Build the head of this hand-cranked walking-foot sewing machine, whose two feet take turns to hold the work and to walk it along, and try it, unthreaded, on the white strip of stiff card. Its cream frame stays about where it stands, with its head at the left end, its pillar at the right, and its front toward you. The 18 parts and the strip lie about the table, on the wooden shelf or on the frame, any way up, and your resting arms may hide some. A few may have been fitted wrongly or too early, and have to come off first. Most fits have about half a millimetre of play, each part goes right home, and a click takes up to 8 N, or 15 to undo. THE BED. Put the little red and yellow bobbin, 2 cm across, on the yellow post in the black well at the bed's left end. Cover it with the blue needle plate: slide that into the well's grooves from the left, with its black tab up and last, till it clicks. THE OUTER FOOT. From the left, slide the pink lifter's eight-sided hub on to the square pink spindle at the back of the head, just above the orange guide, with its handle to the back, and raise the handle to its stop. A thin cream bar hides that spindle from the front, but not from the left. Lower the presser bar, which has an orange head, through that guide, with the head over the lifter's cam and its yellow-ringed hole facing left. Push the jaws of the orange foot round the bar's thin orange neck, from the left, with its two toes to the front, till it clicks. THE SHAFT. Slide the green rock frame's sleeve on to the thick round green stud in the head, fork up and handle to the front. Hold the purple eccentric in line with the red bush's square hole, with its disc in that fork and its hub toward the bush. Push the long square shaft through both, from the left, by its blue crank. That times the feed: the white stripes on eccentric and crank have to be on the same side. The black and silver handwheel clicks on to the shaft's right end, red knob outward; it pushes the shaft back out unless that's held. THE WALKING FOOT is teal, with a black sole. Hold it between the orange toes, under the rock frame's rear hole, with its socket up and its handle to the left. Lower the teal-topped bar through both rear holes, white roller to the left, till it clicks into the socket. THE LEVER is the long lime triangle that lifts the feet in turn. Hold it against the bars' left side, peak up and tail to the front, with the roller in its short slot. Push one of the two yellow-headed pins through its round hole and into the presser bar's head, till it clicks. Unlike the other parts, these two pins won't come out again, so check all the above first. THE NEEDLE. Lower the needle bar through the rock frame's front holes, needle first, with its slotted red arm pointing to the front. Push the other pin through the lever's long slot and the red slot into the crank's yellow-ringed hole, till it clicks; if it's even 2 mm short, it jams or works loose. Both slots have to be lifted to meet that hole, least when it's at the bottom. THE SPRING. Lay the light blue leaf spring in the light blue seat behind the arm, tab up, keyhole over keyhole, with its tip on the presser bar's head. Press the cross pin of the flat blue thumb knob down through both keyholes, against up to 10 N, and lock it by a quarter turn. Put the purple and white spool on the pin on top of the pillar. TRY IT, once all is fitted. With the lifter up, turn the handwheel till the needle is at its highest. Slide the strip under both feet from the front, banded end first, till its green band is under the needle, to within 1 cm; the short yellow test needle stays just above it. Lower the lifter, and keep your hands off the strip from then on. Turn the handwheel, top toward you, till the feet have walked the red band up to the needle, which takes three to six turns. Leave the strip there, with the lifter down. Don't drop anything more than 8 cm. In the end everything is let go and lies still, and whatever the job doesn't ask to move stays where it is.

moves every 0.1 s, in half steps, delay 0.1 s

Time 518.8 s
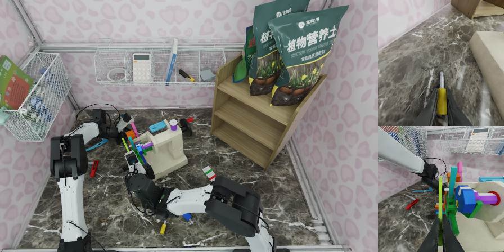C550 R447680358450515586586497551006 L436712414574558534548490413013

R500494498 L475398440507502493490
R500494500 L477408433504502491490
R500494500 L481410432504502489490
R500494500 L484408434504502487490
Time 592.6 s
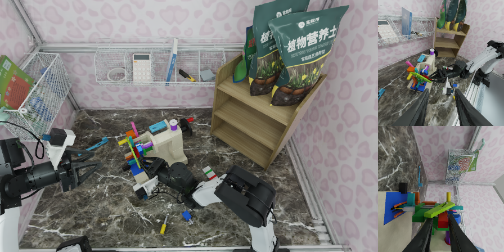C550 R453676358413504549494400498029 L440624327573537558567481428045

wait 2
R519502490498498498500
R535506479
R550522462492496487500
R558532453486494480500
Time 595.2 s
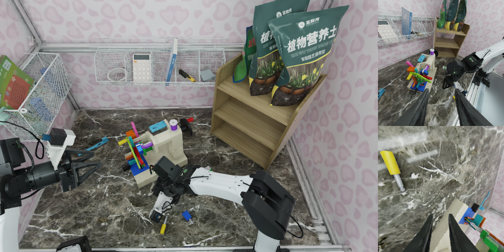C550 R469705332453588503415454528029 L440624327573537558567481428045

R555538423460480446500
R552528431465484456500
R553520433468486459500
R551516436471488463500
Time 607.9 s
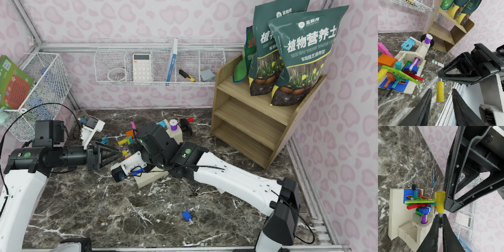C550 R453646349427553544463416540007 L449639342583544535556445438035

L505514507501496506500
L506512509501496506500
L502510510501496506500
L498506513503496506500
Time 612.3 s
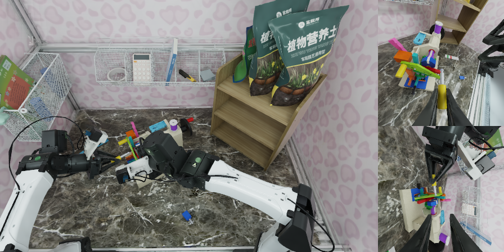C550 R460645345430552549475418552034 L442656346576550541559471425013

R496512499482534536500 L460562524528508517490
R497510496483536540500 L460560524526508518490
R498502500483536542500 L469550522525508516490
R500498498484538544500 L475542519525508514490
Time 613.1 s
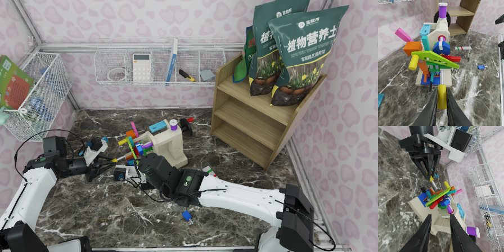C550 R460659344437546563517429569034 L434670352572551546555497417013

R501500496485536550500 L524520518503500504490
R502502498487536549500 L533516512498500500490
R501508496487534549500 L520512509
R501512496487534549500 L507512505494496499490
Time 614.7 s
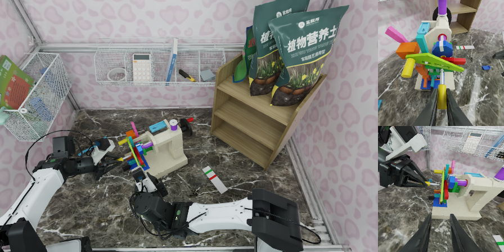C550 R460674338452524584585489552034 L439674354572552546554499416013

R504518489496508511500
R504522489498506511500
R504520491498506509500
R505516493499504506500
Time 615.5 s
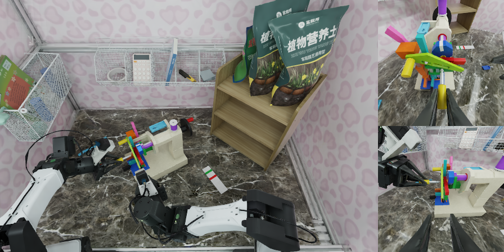C550 R460677337453523585587497549034 L439674354572552546554499416013

R504504497
hold
hold
hold
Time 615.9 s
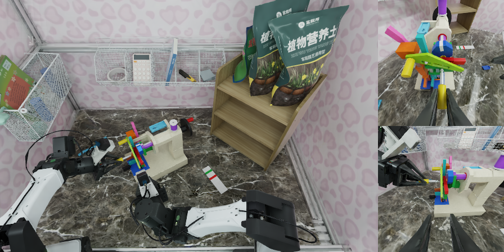C550 R461678336454523586588497548034 L439674354572552546554499416013

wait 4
L505500503
L507500505
L509500506
L510502510
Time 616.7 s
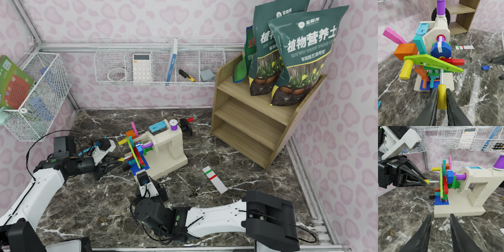C550 R461677336454522586588497548034 L440673354573551546553500415013

L510502510
L508502513
L508500513
L509500515
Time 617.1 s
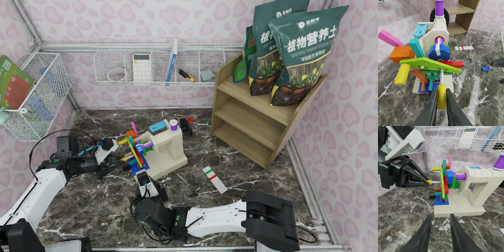C550 R461677336454522586588497548034 L442674355573552545553499415013

L509502515
L511500514
L508498513
L506496511
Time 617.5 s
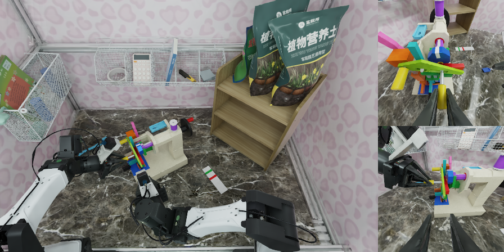C550 R461678336454522586588497548034 L444674355572552545553500415013

L504492509
L502486510
L502486510
L500486510
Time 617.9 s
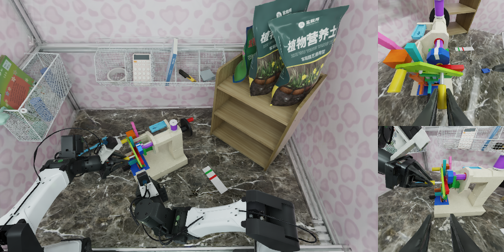C550 R461678336454522586588497548034 L444674356572552545554499416013

L500486510
L498486511
L498486511
L498486511
L500486510
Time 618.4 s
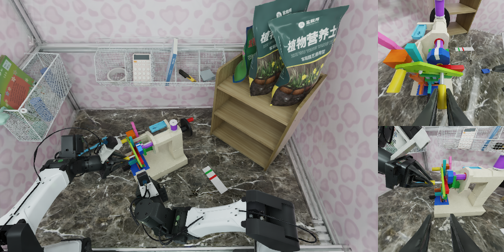C550 R461678336454522586588497548034 L444673356572553545554498416013

L499488508
L501490506
L501494504
L503496504
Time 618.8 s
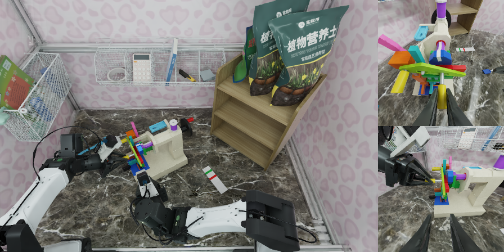C550 R461678336454522586588497548034 L444672356571553546555499416013

L503496504
L502496502
L502496502
L502496502
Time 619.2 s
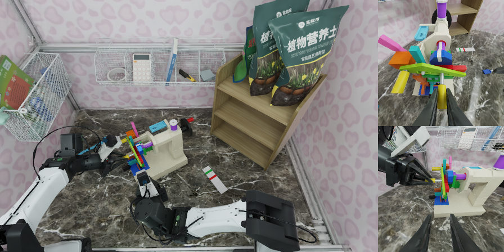C550 R461678336454522586588497548034 L444672357571553546555499416013

L502496502
hold
hold
hold
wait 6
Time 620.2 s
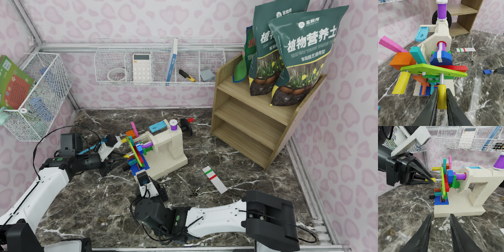C550 R461678336454522586588497548034 L444672357572552546555500416013

hold
L499502496
L499502496
L502502500
L506502501
L509502502
L509502502
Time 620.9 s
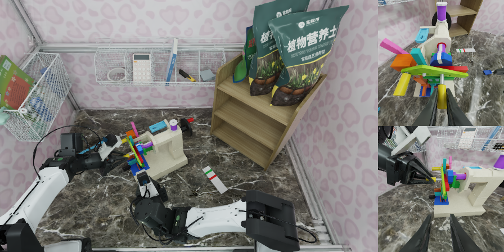C550 R461678336454522586588497548034 L445671357572551546554500416013

L507506503
L500500500500500500490
hold
hold
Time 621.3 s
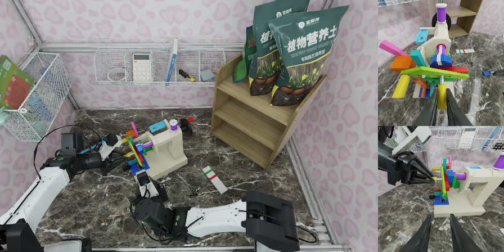C550 R461678336454522586588497548034 L445671357572551546554500416013

hold
L498502498
L496504499
L496504499
L496506499
L500508498
L502508500
L504508499
L504510499
L504510499
L504508499
L504508499
L504510499
L504508499
L504508499
L504510499
L504510499
L500510498
L493512495
L493512495
L493514495
L495514495
L495514495
L495514495
L495516495
L495516495
L497516494
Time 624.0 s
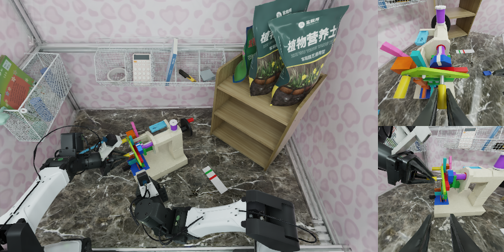C550 R461678336454522586588497548034 L445671357573550546553501415013

L497514494494498501490
L497512494494496501490
L497508496494496501490
L495506497
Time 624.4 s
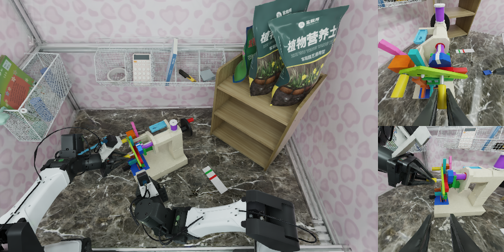C550 R461678336454522586588497548034 L445672357573550546553501415013

L496502499
L496502499
L498502498
L498502498
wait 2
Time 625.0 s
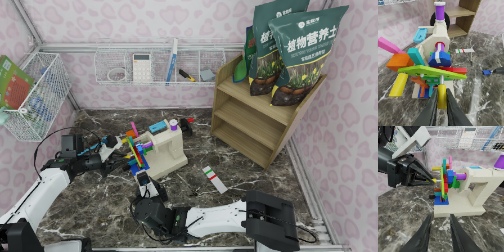C550 R461678336454523586588497548034 L445673357573550546553499415013

hold
hold
hold
hold
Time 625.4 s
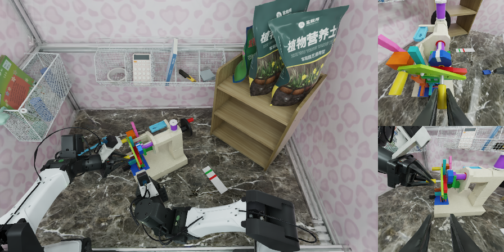C550 R461678336454523586588497548034 L445673357573551546554499416013

hold
L500498502
L500496502
L500494502
L501492504
L503492504
L503492504
L501492504
L501492504
L501492504
L503492504
L503492504
L503492504
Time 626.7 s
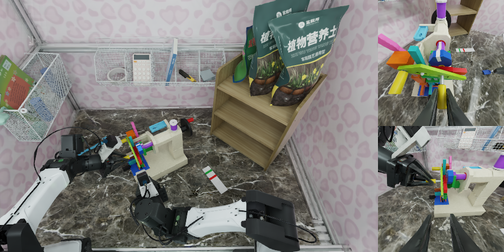C550 R461678336454523586588497548034 L444673357572552546555498416013

L501494504
L501496504
hold
hold
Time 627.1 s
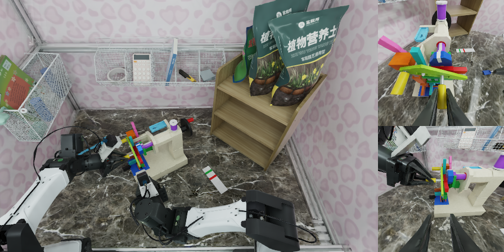C550 R461678336454523586588497548034 L444672357572551546555499416013

L503498504
L505498505
L505498507
L507498507
L507500507
L507500507
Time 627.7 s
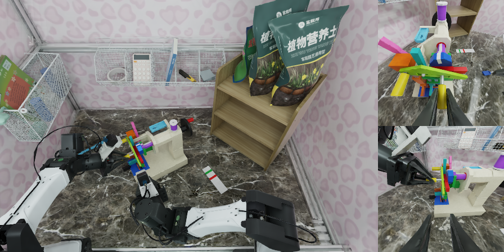C550 R461678336454523586588497548034 L445672357572551546555498416013

L508500509
L508500509
L510500508
L509502506
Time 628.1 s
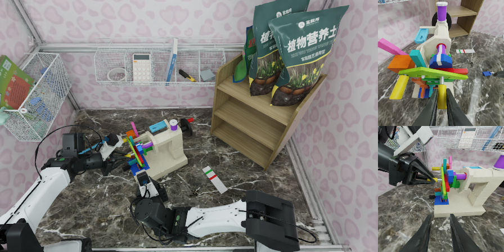C550 R461678336454523586588497548034 L446672358572552546555498416013

L507500505
L505500505
L505500505
L505500505
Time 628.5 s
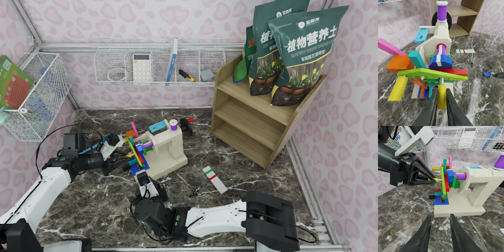C550 R461678336454523586588497548034 L446672358572552546555498417013

L505500505
L503500504
hold
hold
hold
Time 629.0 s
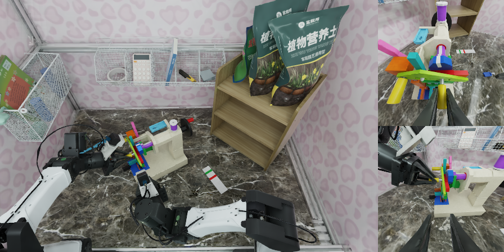C550 R461678336454523586588497548034 L447672358572552546555499416013

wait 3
L505500505504502499490
L510498508506502497490
L514496510506504497490
L518494507505504495490
L519490505507506495490
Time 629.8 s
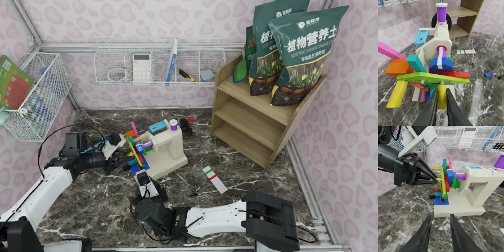C550 R461678336454523586588497548034 L448672359573551547554500416013

L519486503507508493490
L519482503509508492490
L523478502511510492490
L525476504513512492490
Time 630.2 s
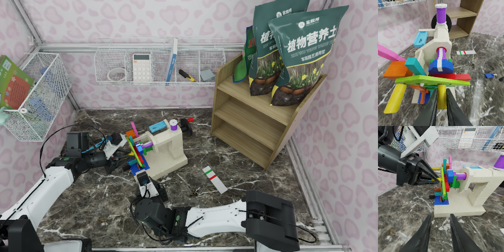C550 R461678336454523586588497548034 L448672360573550547554500416013

L529472503513512492490
L529474503513512492490
L527474503513512492490
L527474503513512492490
L527474503513512492490
L527474503513512492490
L527474503513512492490
L527474503513512492490
L527474503515514491490
L521480502511510494490
L516486501508508497490
L516486501507508495490
L513490502506506497490
L508494501504504497490
L504496499502502500490
L500498498
L495498495
L493498493500502500490
L495500493
L497500492
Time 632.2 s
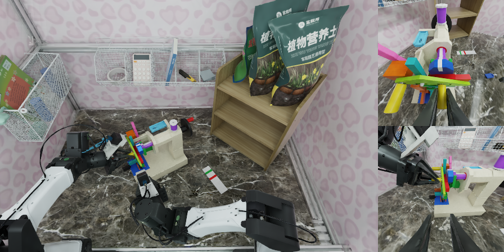C550 R461678336454523586588497548034 L448672360573550547554500416013

L497500492
L497500492
L497498492
L497500492
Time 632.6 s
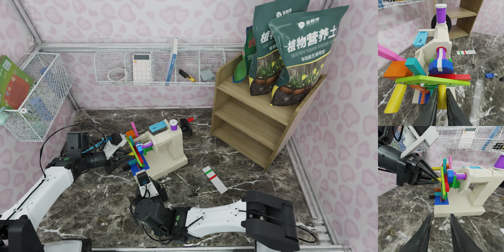C550 R461678336454523586588497548034 L448672360573550547554501416013

L497500492
L499500494
L501500494
L501498496
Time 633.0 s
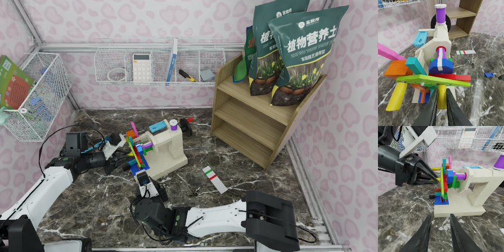C550 R461678336454523586588497548034 L448672359573550546553501415013

L501500496
hold
hold
hold
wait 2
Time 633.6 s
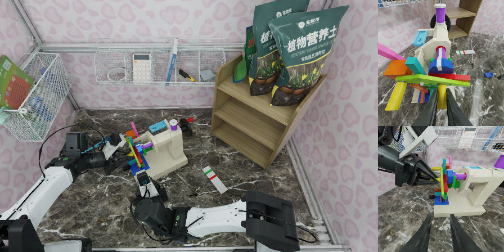C550 R461678336454523586588497548034 L448672359574550546553500415013

hold
hold
hold
hold
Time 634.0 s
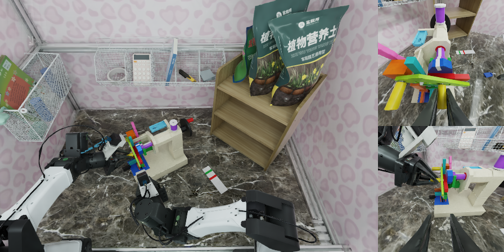C550 R461678336454523586588497548034 L448672359574550546553500415013

hold
L498498498
L495498497
L496500499
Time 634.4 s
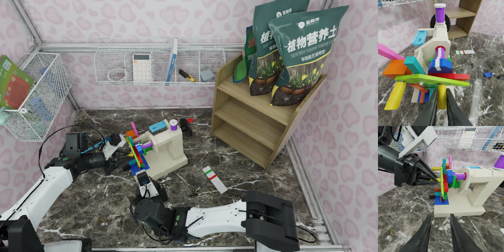C550 R461678336454523586588497548034 L448672359574550546553500415013

L496500499
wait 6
L502500502
L507500505
L509500506
L514500508
L514500510
